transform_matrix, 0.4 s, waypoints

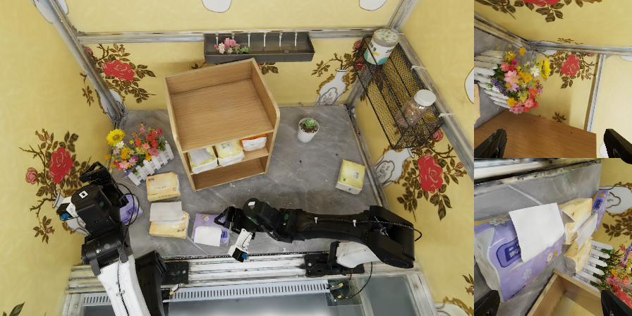R 133 66 123, 17 77 -62, 12 60 79, 88. L 225 400 333, 86 37 -36, 33 14 93, 88. Camera -107 47 977, 51 -3 -86, -5 -100 0
right matrix: -0.978 0.125 0.167 0.133 0.208 0.603 0.770 0.066 -0.005 0.788 -0.615 0.123; gripper: 0.088
left matrix: -0.393 0.327 0.859 0.225 0.920 0.142 0.366 0.400 -0.003 0.934 -0.357 0.333; gripper: 0.088

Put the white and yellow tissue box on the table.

right matrix: -0.815 0.223 0.536 0.172 0.577 0.402 0.711 0.077 -0.057 0.888 -0.456 0.165; gripper: 0.089
left matrix: -0.394 0.325 0.859 0.225 0.919 0.140 0.369 0.399 0.000 0.935 -0.354 0.334; gripper: 0.089
